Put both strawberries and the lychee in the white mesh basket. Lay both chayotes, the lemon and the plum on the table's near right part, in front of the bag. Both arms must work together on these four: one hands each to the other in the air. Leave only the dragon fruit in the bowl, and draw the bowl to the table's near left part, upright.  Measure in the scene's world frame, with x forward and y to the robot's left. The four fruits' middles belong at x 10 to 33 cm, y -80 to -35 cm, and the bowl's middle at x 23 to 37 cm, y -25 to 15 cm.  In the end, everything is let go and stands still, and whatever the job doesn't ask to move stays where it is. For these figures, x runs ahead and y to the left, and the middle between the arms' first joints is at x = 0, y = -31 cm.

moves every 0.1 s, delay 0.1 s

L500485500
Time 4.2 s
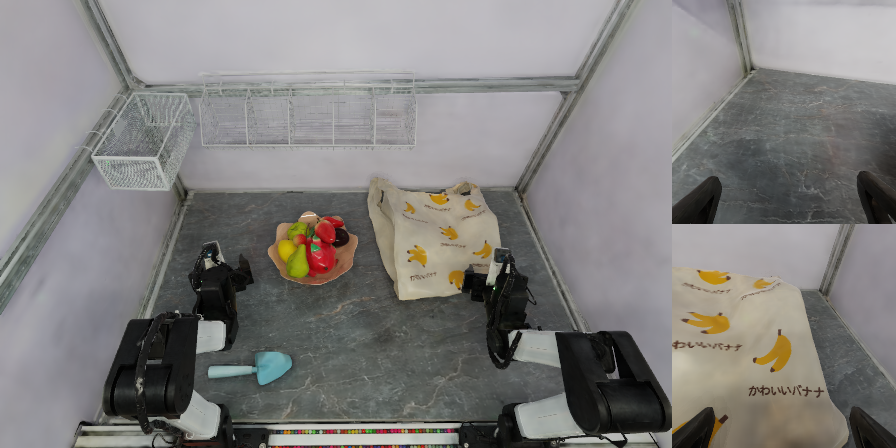C551 R599697375524535591597489479096 L423695379471532590595500530097

L501469500
L524456508494500493464
L547445518491500486464
L570458523482500479481
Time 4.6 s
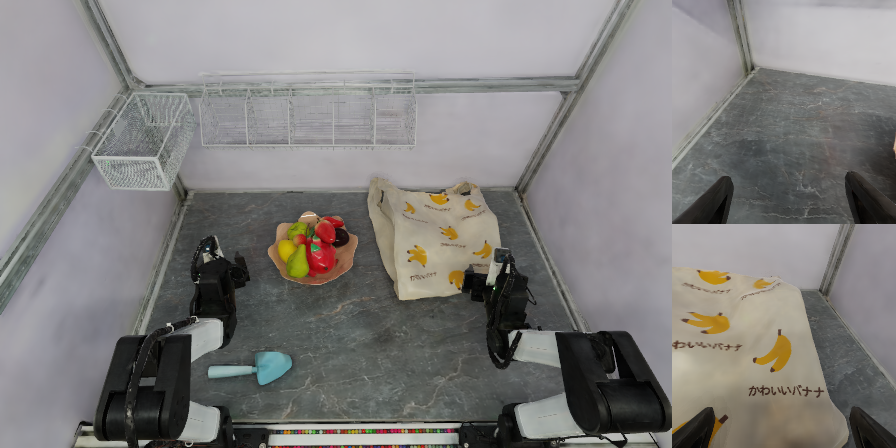C551 R599697375524535591597489479096 L427687380473534590595498530071

L576484516473498475500
L574508510466495476500
L573523507463493479500
L574526505464491484500
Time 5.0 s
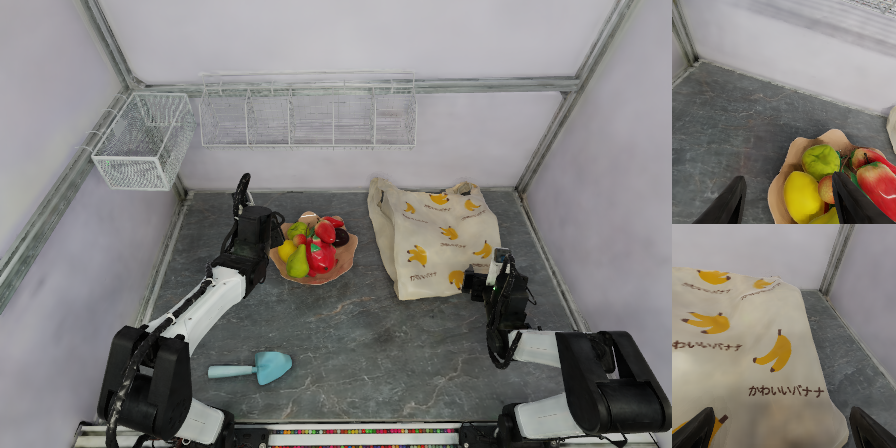C551 R599697375524535591597489479096 L455672392488552584594479526061

L574521504467489487500
L569518504471488491500
L563518504473487494500
L534525500478489498500
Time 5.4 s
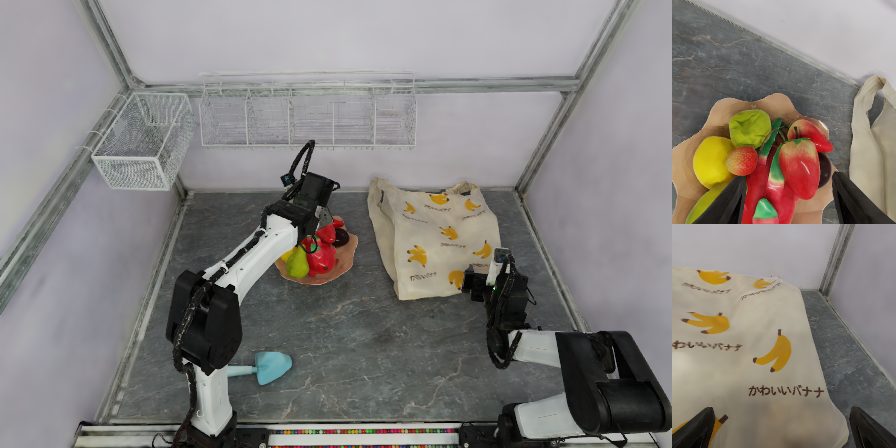C551 R599697375524535591597489479096 L484676401495575567589473537061

L508531498482491501500
L490527489486493503500
L488513492491495502500
L491502495496497500500
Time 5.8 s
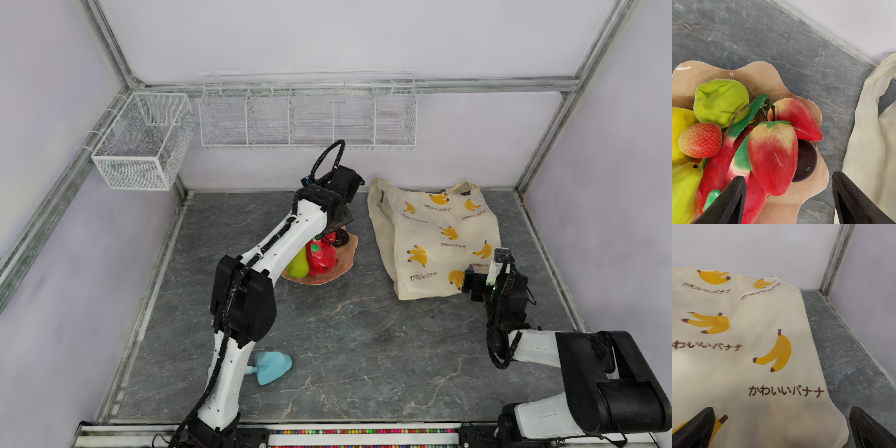C551 R599697375524535591597489479096 L492684402492584554586478546061

L494498497
L495498498
L495498498
L496497498
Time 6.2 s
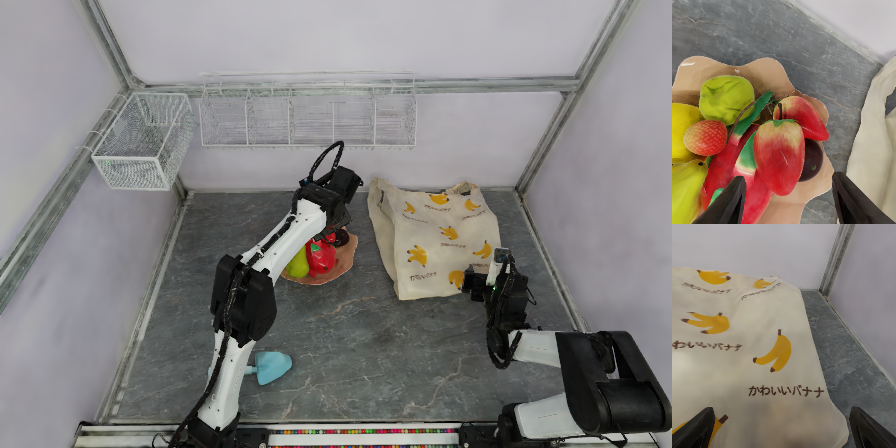C551 R599697375524535591597489479096 L491684401491585552585479548061

L497497498
L499496499
L500497500
L500497500
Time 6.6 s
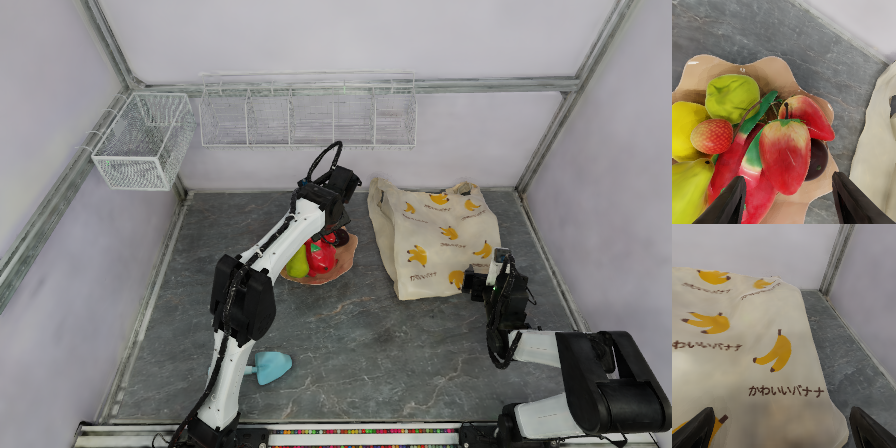C551 R599697375524535591597489479096 L490684401490585551585480549061

L500497501
L500498500
L500498500
L500498501
L500498500
L500498500
L500498500
L500498500
L499509505500500500505
L498520509500500500505
L497531516
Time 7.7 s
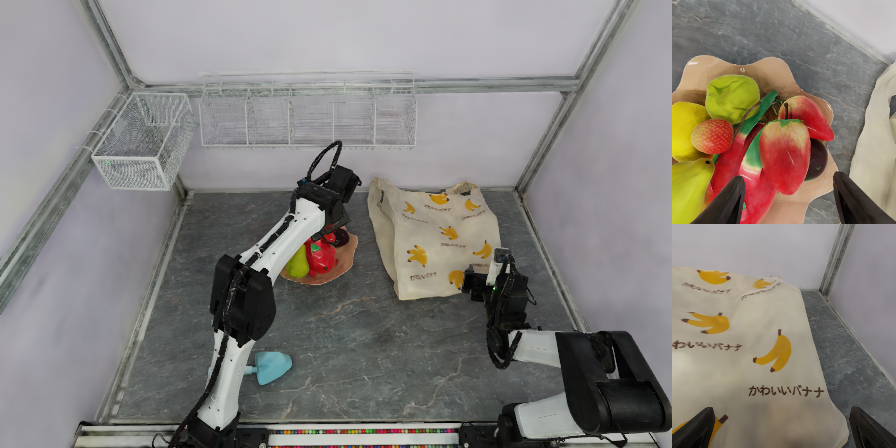C551 R599697375524535591597489479096 L490684401491585552585480549064

L497543520
L498543519
L500544516497502502500
L502537509497502503500
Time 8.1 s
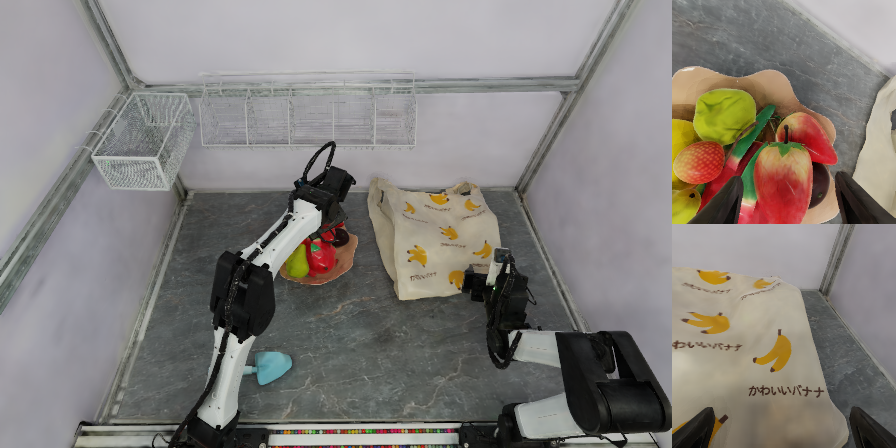C551 R599697375524535591597489479096 L488689406491584553583477550066

L503528505497503502500
L503522502498502502500
L502521500497502502500
L501521499497502503500
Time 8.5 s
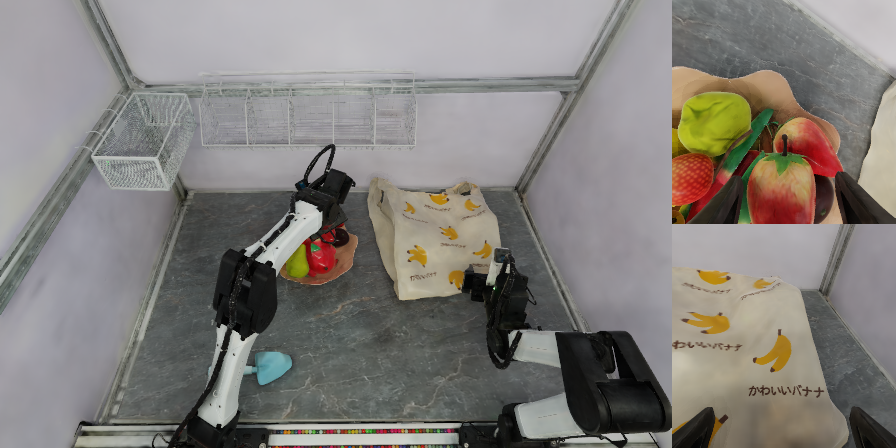C551 R599697375524535591597489479096 L489692408492584554583476550066

L501521499497502503500
L501519499497502503500
L501516499497501502500
L501508500498501501460
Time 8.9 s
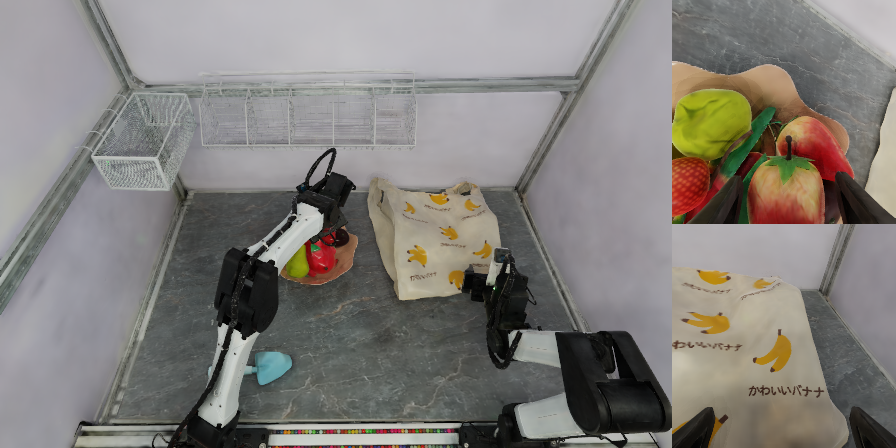C551 R599697375524535591597489479096 L489696408491585552584479549066

L501502500500500500460
L501497500500500500460
L501496500500500500460
L501482494500500500460
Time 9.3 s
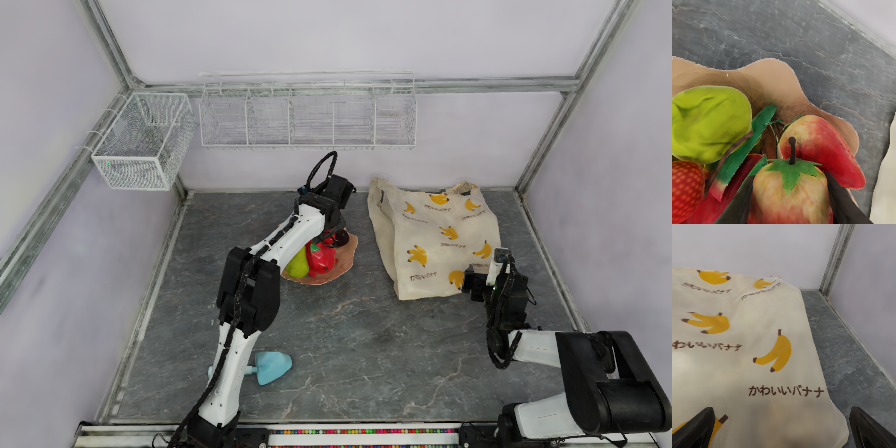C551 R599697375524535591597489479096 L489698408490585551585480549044

L500467489500500500460
L491446484502500501490
L481428481505500503490
L461413480511501506490
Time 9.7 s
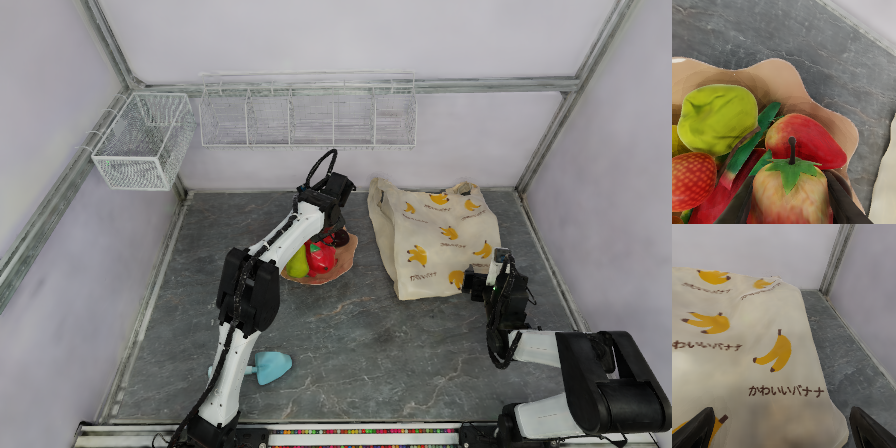C551 R599697375524535591597489479096 L488695406489587549585483549044

L443401483516502509490
L429402484519503512490
L420409489520502514490
L422418491519502515490
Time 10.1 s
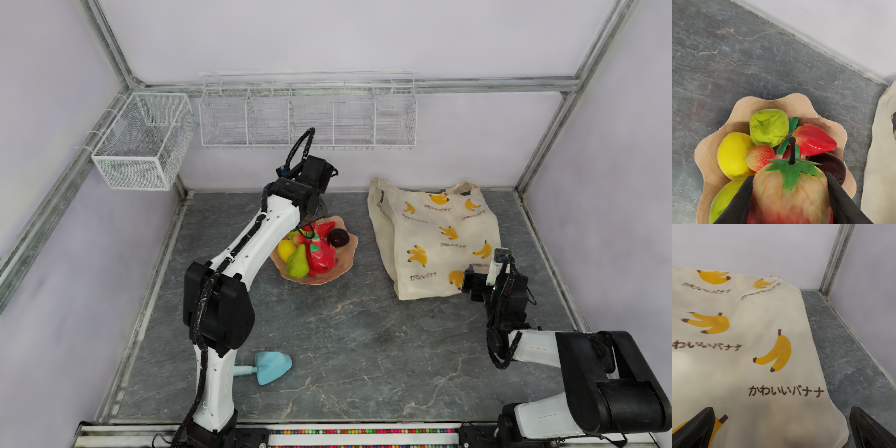C551 R599697375524535591597489479096 L473671400486580559588483544044

L427421492519504516490
L431421492519505516490
L431418490520505516490
L431415490521505515490
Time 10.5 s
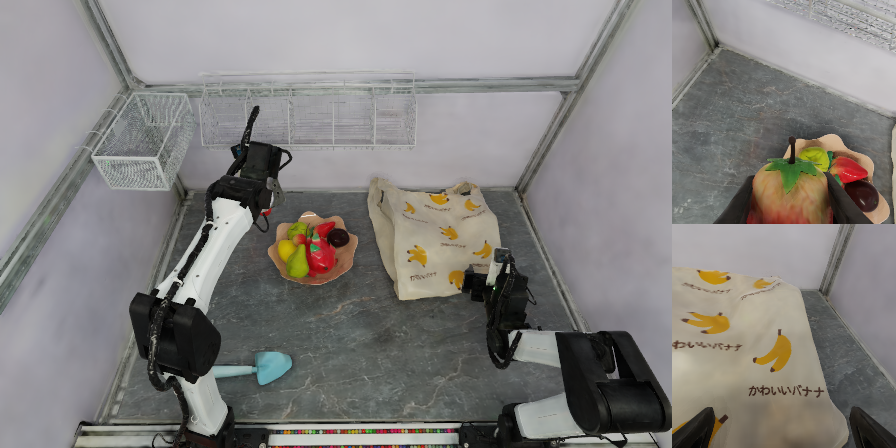C551 R599697375524535591597489479096 L449651398477568570591489540044

L434415490521506515490
L434418494519507514490
L435420499518508514490
L434420508517509513490
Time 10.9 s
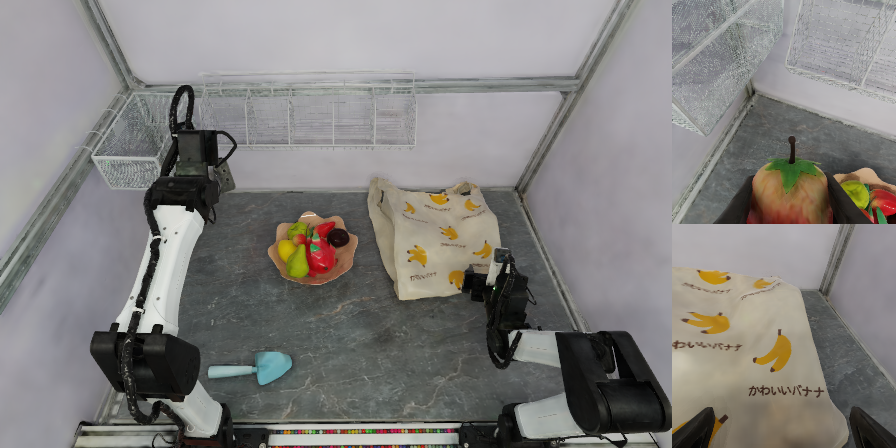C551 R599697375524535591597489479096 L424632396470554578592496538044

L434422515516509513490
L436443531513508512490
L438467542510507511490
L453496548506506508490
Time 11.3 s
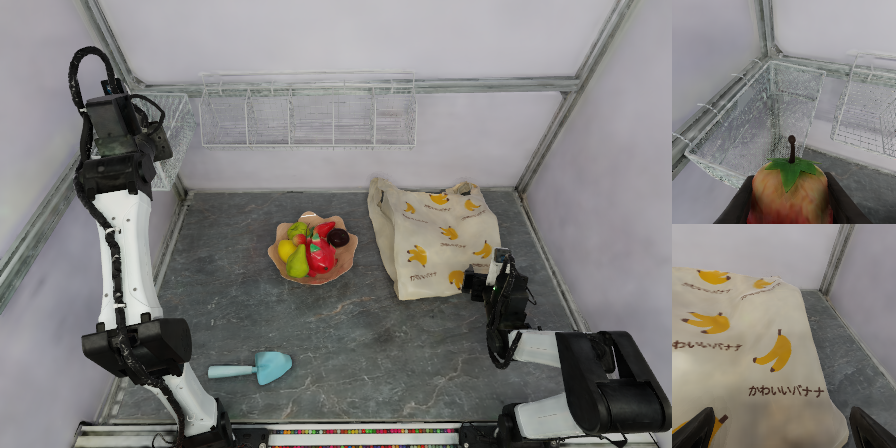C551 R599697375524535591597489479096 L398610402465536586593501538044

L465510549506505506490
L485512533503504503490
L495500519503503502490
L501487506504503501490
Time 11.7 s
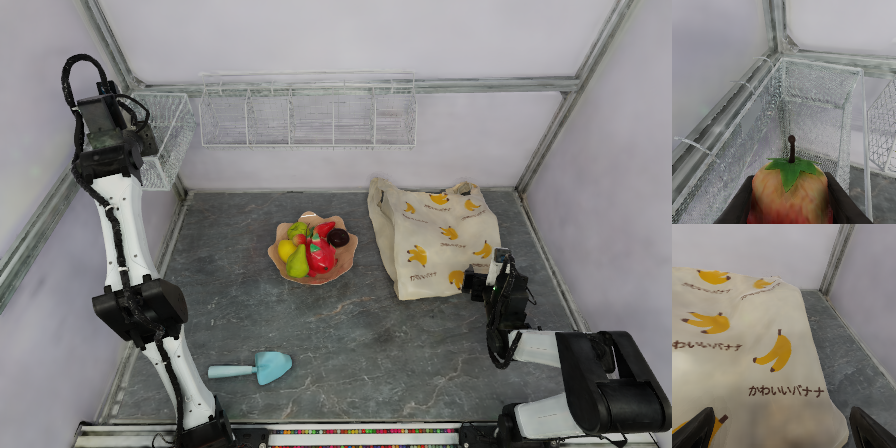C551 R599697375524535591597489479096 L385622416466540585593505535044

L503483499504502501490
L504485496504502500490
L503488497503501500490
L503488497504501501490
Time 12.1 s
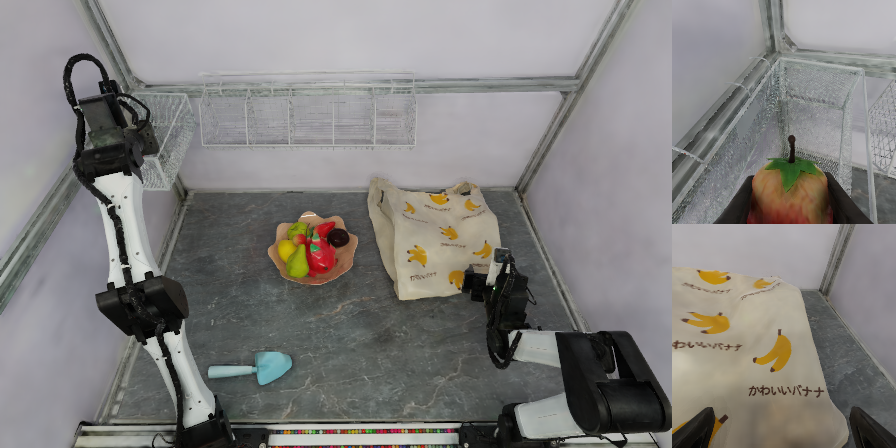C551 R599697375524535591597489479096 L385622417466540585594505535044

L503486497504501501490
L503485498504501501490
L503475496507501502490
L503476496507501502490
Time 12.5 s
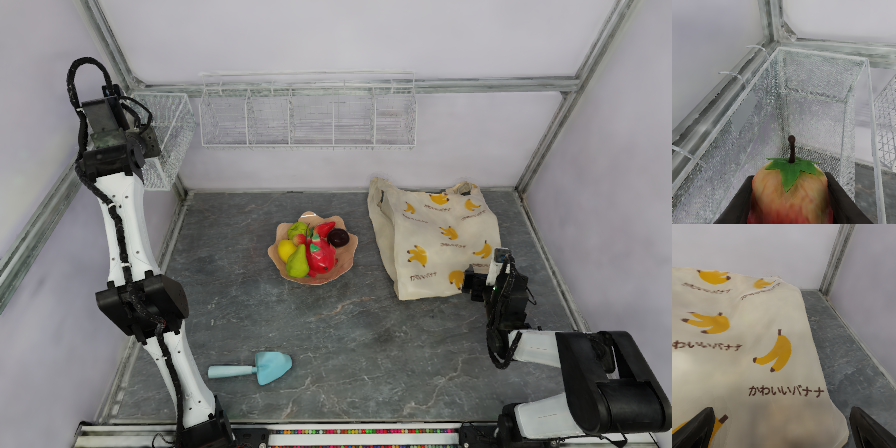C551 R599697375524535591597489479096 L385624417467542585594505534044

L503482497505501501490
L502485497504501501490
L502486496504500501490
L501486496503500501490
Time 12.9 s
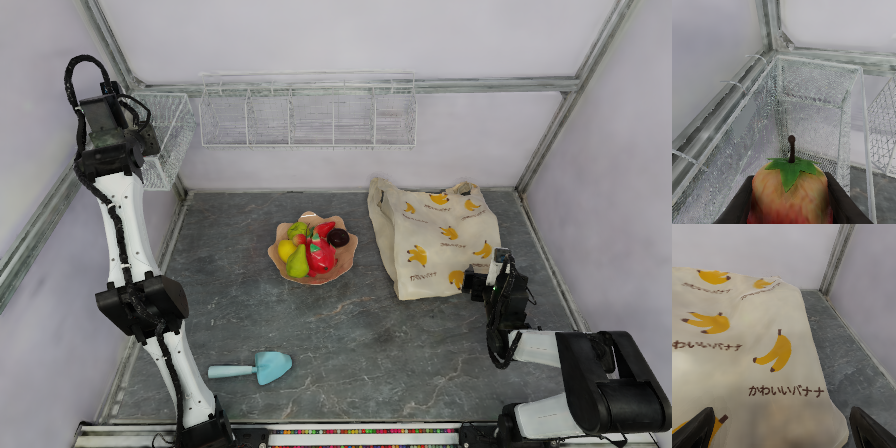C551 R599697375524535591597489479096 L386623418468540586594504534044

L501488496503500501490
L500495499
L499502500
L499506502
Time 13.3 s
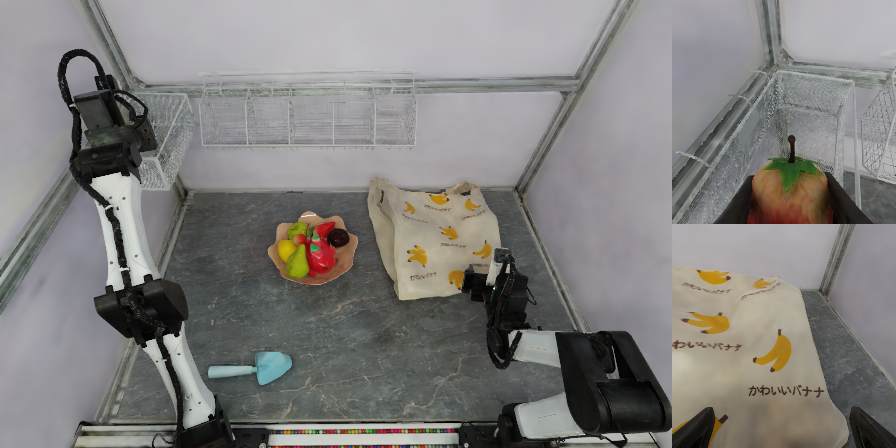C551 R599697375524535591597489479096 L386618416467536588594504533044

L498508502
L498507502
L499507502
L498507502
L498507502
L498507502
L499507502
L499507502
L499506502
L499505501
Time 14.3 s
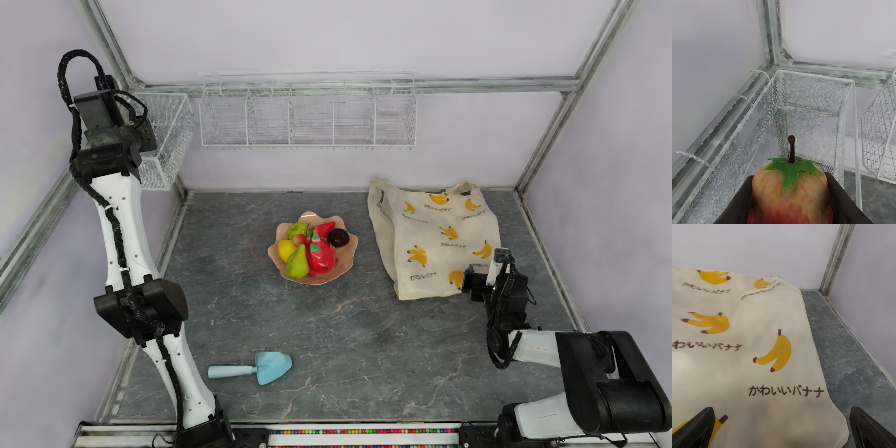C551 R599697375524535591597489479096 L386618416467536587594504533044

L499503501
L500503501
hold
hold
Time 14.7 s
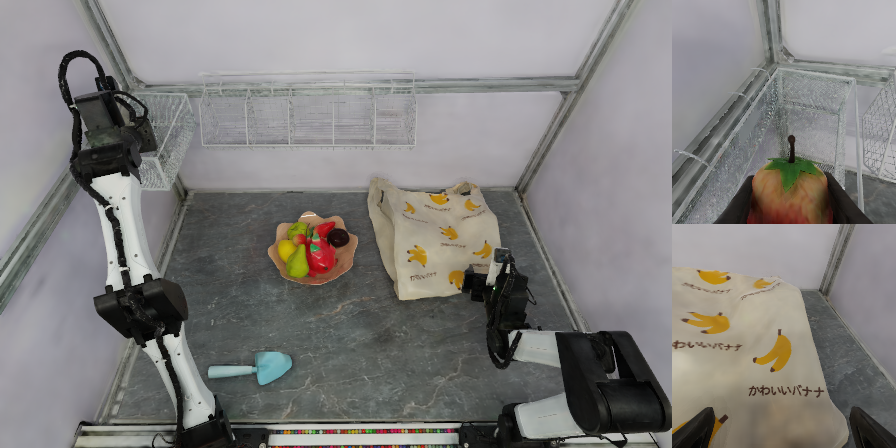C551 R599697375524535591597489479096 L386619416467536587594504534044

L500508501497500499490
L500514501495500498490
L500516501494500498490
L500517500494500498490
L500511500496500498516
L501505499498500499516
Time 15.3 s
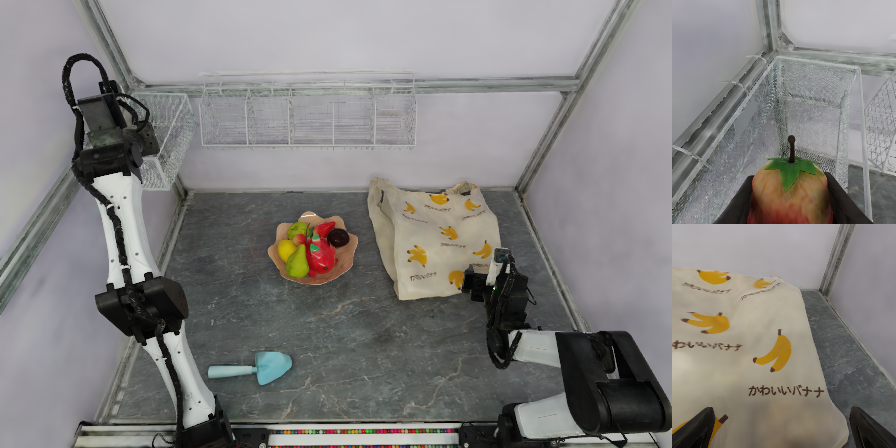C551 R599697375524535591597489479096 L386622417468541586594504533044

L501503499498500499514
L500502500
L502488494502500501500
L504476489505500502500
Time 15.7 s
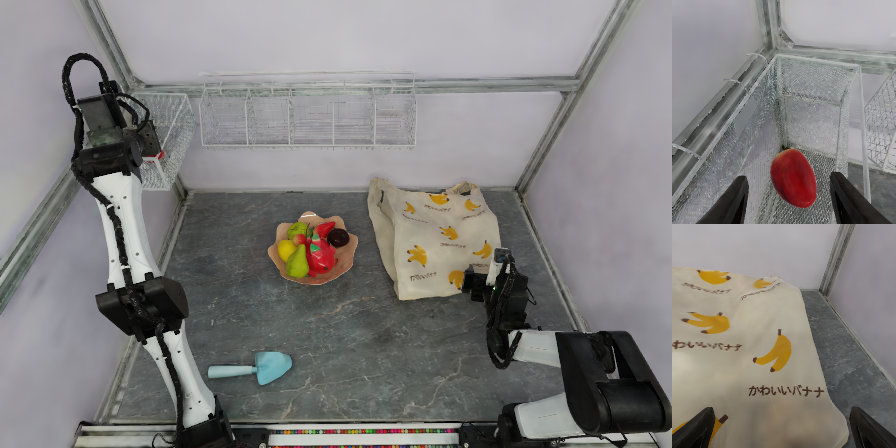C551 R599697375524535591597489479096 L386622417468541585594504533058

L516471468502500500500
L527460446500501499500
L547468432495502495487
L563482428491503492487
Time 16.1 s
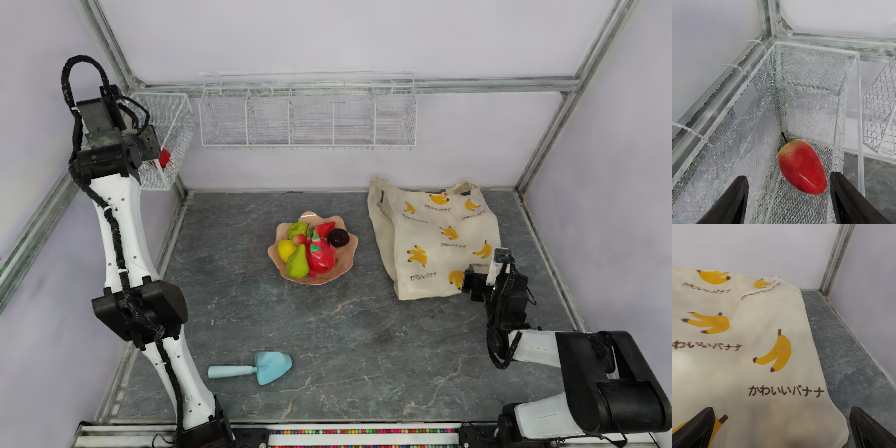C551 R599697375524535591597489479096 L389621410469545584594504533055

L574516447485500489493
L578545468480496487500
L573565485477492487500
L565574490474487488500
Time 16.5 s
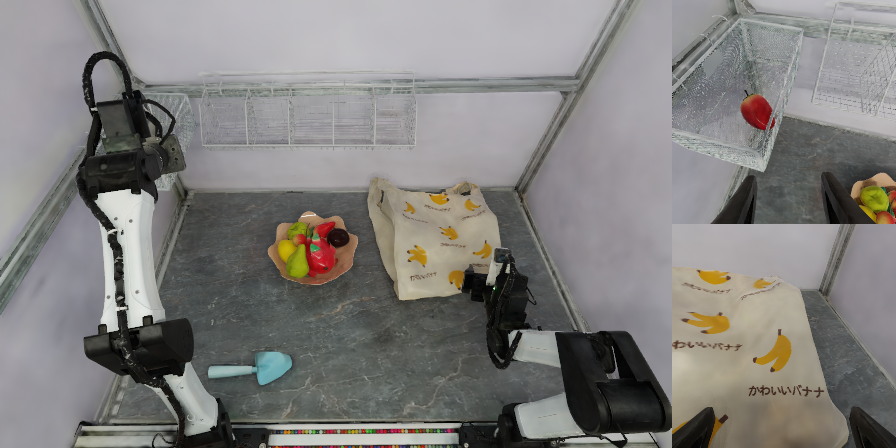C551 R599697375524535591597489479096 L413621395477556580596498528046

L559569488476484491500
L557566490478483493500
L557569490479483497500
L556571489480483499500
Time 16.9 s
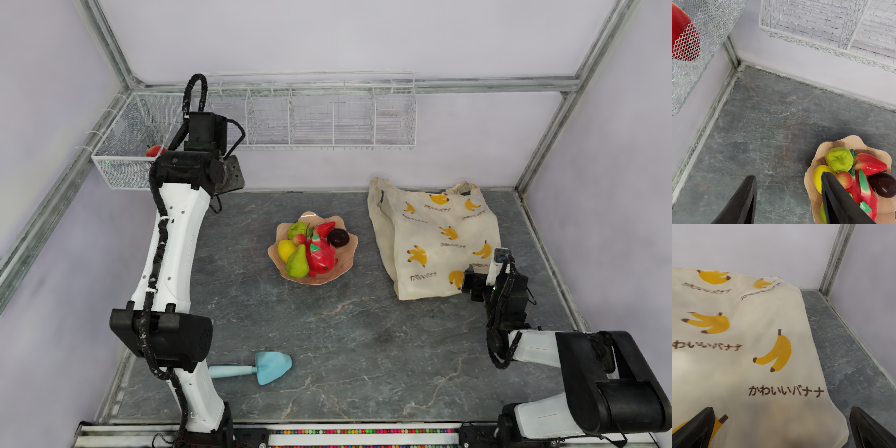C551 R599697375524535591597489479096 L437640395480573565594495535046

L556570488482484504500
L555567488485485507500
L555565489487486510500
L554563489489487512500
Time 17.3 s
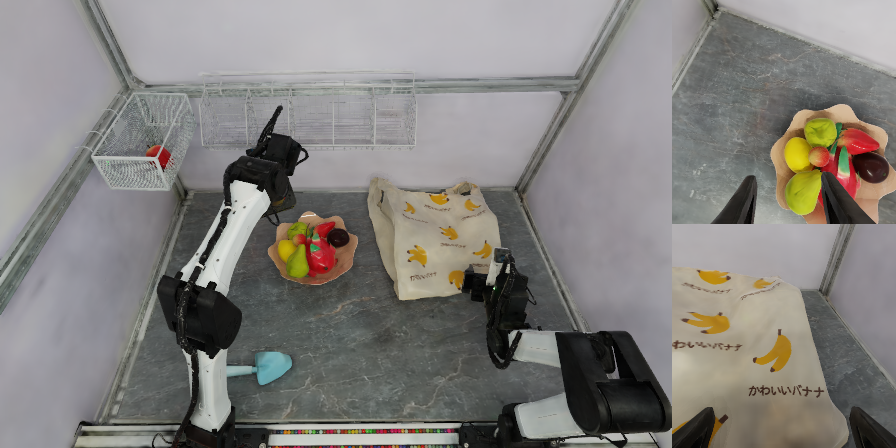C551 R599697375524535591597489479096 L461661395475583550590501543046

L549557491491487513500
L544552491493488514500
L518539494495490513500
L494530495496492513500
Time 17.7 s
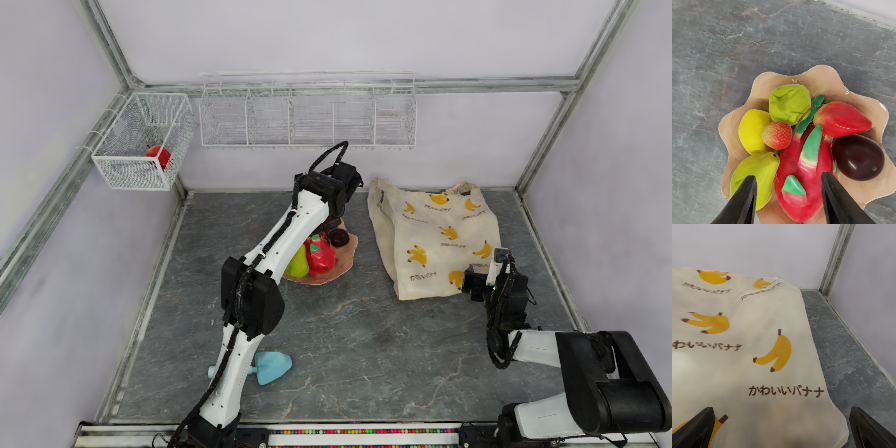C551 R599697375524535591597489479096 L482681395467585541587511548046

L481514492497494512500
L478504494498495510500
L483500494499496509500
L487498493499498508500
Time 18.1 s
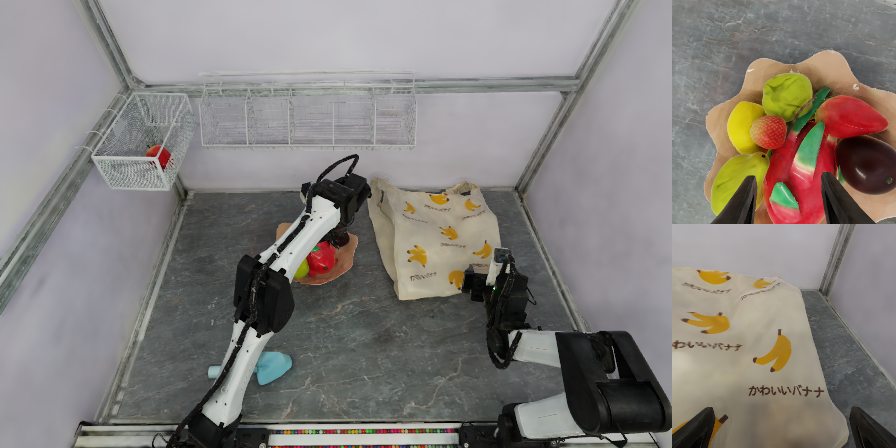C551 R599697375524535591597489479096 L483687395461584538584515551046

L488499492498498508500
L488499492498498507500
L490497492498499506500
L493498493498499505500
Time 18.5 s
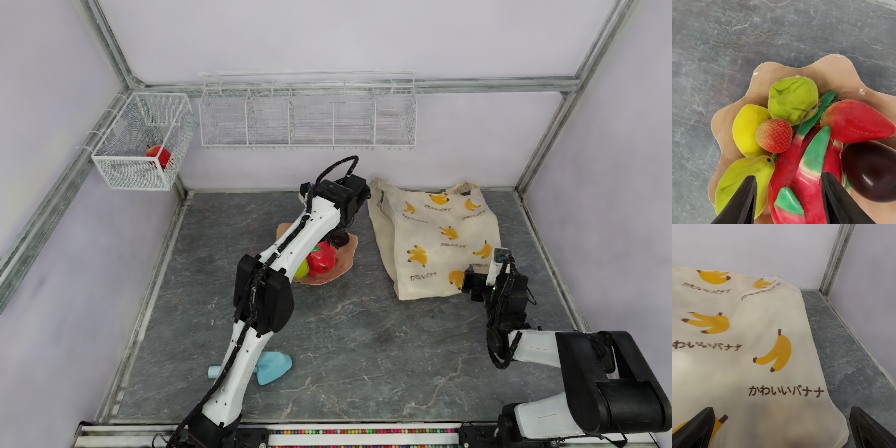C551 R599697375524535591597489479096 L481687395458582538583518553046

L495498494498500503500
L498497497
L500498499
L501498499
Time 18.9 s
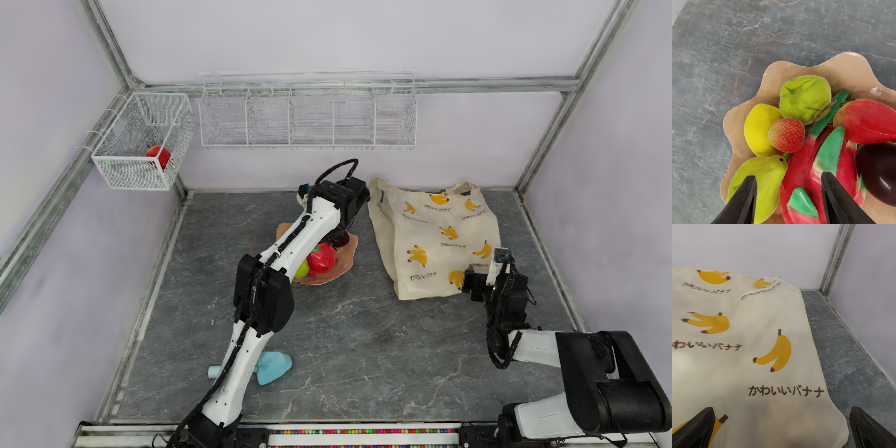C551 R599697375524535591597489479096 L479687394454581536582522553046

L502498500
L501498500
L501498500
L501498501
L501498500
L501498501
L501498501
L501498501
L495507505504500498500
L489516510508500497500
L484526516508500497500
